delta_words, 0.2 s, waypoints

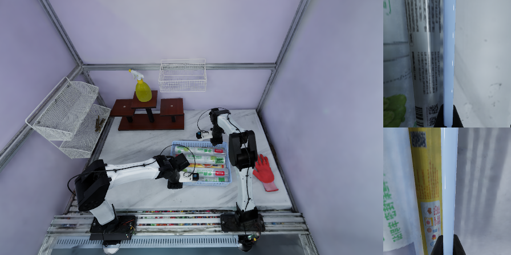R 130 819 534, -5 100 -3, 3 3 100, 5. L -69 821 297, 21 98 7, -3 7 -100, 4. Camera 884, -1 78 63, 100 1 0

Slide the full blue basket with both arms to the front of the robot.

R left 77 down 1 near 13 tipaway 1 cw 1 tipleft 1 close 5 L left 74 near 18 tipnear 1 cw 1 tipleft 3 close 4
